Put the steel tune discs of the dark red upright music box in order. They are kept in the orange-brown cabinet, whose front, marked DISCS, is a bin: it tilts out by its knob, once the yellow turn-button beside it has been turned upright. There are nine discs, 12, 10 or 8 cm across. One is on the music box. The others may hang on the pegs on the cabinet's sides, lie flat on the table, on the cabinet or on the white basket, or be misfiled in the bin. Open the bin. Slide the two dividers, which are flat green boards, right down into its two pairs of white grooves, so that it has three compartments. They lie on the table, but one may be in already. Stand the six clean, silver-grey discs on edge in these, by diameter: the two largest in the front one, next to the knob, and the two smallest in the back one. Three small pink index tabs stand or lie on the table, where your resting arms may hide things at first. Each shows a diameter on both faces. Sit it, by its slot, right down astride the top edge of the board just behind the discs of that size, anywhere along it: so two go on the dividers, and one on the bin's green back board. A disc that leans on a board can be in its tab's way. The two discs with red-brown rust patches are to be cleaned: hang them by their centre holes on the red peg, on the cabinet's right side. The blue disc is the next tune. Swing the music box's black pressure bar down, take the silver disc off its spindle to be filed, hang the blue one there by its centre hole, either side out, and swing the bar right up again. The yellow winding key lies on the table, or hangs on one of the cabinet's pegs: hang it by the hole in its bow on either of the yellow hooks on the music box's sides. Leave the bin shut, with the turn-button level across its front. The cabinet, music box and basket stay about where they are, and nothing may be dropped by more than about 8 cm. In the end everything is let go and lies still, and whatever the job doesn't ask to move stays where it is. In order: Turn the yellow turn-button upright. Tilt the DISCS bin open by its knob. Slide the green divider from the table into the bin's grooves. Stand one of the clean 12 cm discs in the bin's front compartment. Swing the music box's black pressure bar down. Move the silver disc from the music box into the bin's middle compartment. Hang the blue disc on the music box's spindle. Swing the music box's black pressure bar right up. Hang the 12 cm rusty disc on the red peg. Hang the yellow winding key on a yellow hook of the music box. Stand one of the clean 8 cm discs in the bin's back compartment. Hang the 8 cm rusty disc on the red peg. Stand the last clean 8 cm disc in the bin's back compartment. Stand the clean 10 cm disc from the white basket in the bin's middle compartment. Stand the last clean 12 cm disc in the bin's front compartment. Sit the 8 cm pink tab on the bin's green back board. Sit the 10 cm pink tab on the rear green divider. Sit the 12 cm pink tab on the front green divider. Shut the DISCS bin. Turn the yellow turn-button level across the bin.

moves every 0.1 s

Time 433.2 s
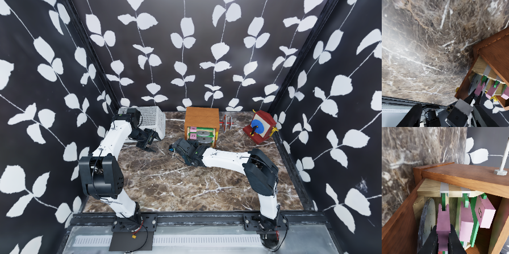C550 R505682375506557582505418556014 L459674362550586511539467586060

R499502503
R499503505
R499504506
R500505507
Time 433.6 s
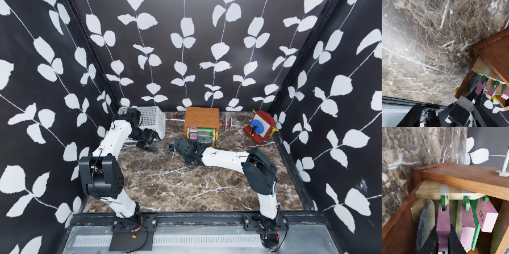C550 R505683376507557582505418556014 L459674362550586511539467586060

R500506507
R500504504
R499502502
R499502501
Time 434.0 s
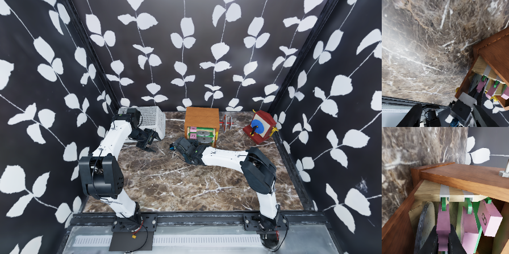C550 R505684377507557582504418557014 L459674362550586511539467586060

R499501501
R499502501
R499502501
hold
R499502500
R499502500
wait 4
R501502500500501500514
R502503499500501499509
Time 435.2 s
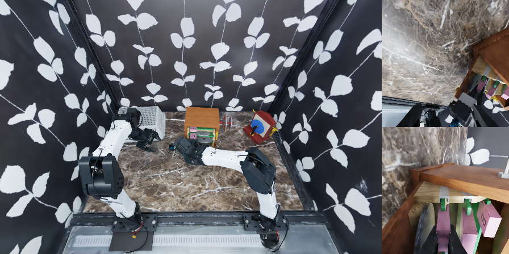C550 R505684378506556582505417556019 L459674362550586511539467586060

R502500494499501499507
R504497487499501498500
R504491479499502498500
R506485472499502498500
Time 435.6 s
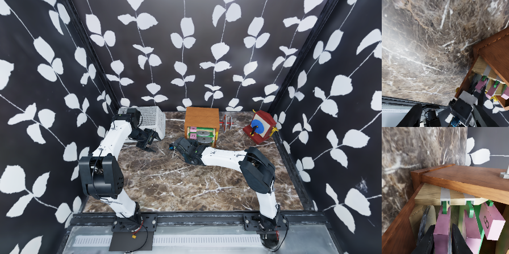C550 R504685377506557582507418556023 L459674362550586511539467586060

R502475465500502503500
R499464460502503509500
R504457461503506521500
R513453466505509532500
